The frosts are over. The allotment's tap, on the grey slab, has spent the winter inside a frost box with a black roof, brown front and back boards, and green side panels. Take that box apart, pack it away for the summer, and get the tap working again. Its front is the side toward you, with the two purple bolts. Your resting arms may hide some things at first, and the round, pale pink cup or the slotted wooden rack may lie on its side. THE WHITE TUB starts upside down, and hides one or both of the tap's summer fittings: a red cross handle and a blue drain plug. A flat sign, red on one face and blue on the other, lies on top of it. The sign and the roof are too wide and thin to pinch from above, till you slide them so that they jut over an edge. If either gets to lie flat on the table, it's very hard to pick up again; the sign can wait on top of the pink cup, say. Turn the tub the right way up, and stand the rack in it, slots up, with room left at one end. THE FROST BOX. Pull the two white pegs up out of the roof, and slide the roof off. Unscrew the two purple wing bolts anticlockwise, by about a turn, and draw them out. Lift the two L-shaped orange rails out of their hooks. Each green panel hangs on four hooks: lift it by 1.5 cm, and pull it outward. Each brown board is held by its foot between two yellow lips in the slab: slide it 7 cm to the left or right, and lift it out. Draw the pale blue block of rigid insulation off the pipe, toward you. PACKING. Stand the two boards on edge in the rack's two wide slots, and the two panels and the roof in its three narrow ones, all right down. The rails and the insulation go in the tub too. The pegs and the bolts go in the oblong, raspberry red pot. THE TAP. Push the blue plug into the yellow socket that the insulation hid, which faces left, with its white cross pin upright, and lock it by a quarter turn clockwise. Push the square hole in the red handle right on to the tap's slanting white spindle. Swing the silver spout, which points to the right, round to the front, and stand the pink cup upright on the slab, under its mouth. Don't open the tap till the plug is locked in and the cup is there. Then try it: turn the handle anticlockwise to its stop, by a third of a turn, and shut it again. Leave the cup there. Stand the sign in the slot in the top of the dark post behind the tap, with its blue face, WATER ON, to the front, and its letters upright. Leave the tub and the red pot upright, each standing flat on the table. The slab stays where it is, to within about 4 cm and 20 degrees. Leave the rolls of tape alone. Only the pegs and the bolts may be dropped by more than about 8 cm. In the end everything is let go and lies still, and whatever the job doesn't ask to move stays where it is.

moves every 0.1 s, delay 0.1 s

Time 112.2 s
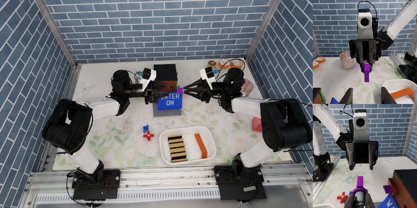C556 R528646366400500497497503600013 L513644365600499502502500400039

hold
hold
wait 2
R508507502491507498490 L490501497499503500500
R517513505482514496490 L480501494499506500500
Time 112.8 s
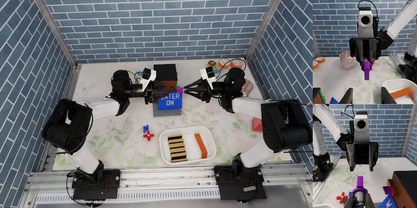C556 R529645366400500497497503600013 L512644365600499502501499400039

R536514501476525495490 L459500503496505500500
R550513499474534493490 L445496510494503500500
R561514495472540492490 L442505527482500500500
R565515493470542491490 L447516537471500501500
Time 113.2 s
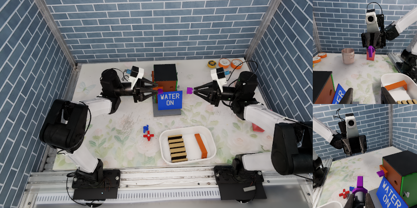C556 R544644365404507528529520594013 L495644371600498504504492400039

R569523492467544490490 L464533547457501500508
R571529490464545490490 L477542556448501500508
R575528487464546489490 L491542554444501499509
R578526482464547487490 L497538552443501498505
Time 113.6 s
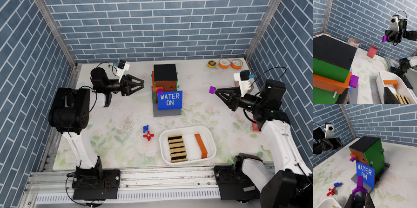C556 R568646363431527567572535560013 L484658387600499506505446416049

R580529477463547486490 L502533546443500498507
R581531472462547486490 L504532542443499498505
R582531469461546485490 L509525527446498498506
R583529467460545485490 L514519518448498498500
